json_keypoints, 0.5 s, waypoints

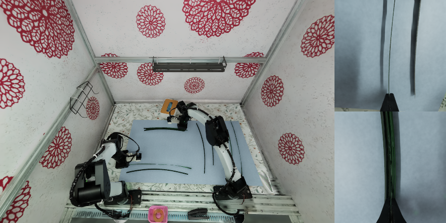R 436 -50 24, 2 25 -97, 98 -17 -2, 0. L 176 302 33, -2 -17 -99, -100 -6 3, 0. Camera -155 46 901, 66 -1 -75, -4 -100 -2
{"right": {"points": [433.8, -79.3, 140.7, 426.3, -47.9, 24.7, 446.0, -51.3, 24.2]}, "left": {"points": [178.8, 321.9, 151.1, 165.9, 300.9, 33.2, 186.1, 302.1, 32.5]}}

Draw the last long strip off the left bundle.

{"right": {"points": [434.0, -78.7, 141.2, 426.2, -48.0, 25.1, 445.9, -51.6, 24.5]}, "left": {"points": [180.9, 325.0, 137.2, 172.1, 304.4, 18.9, 192.1, 306.2, 18.8]}}
